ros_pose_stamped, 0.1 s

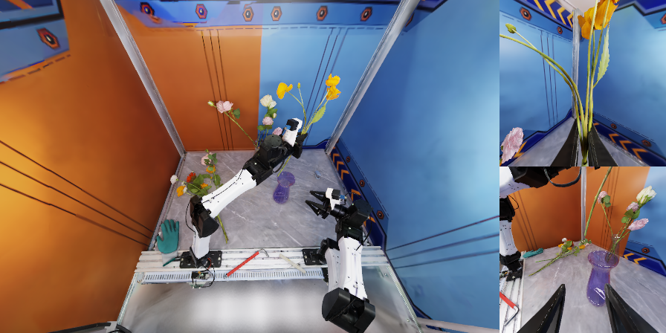R 198 -219 252, 57 82 -1, 82 -57 1, 55. L 347 -162 491, 60 -78 16, -80 -60 5, 11. Camera -133 59 878, 64 -1 -77, -2 -100 -1
right_pose: {position: {x: 0.1978, y: -0.2192, z: 0.2520}, orientation: {x: -0.630, y: -0.332, z: -0.623, w: 0.323}}
right_gripper: {position: 0.0553}
left_pose: {position: {x: 0.3472, y: -0.1621, z: 0.4914}, orientation: {x: 0.587, y: -0.271, z: 0.675, w: 0.356}}
left_gripper: {position: 0.0111}

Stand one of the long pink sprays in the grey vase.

right_pose: {position: {x: 0.1978, y: -0.2191, z: 0.2521}, orientation: {x: -0.630, y: -0.332, z: -0.623, w: 0.323}}
right_gripper: {position: 0.0554}
left_pose: {position: {x: 0.3482, y: -0.1622, z: 0.4976}, orientation: {x: 0.577, y: -0.270, z: 0.683, w: 0.357}}
left_gripper: {position: 0.0000}
